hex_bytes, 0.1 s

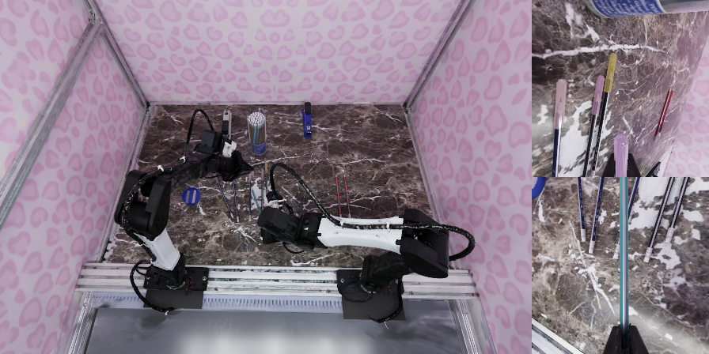R -15 876 307, -43 82 37, 89 33 30, 6. L -77 874 522, 72 66 22, 63 -75 19, 8. Camera 963, -2 87 49, 100 2 0

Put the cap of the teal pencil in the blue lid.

80988D7DE7C97FE7FEFFF8077CE7DB8457EB80DFFF
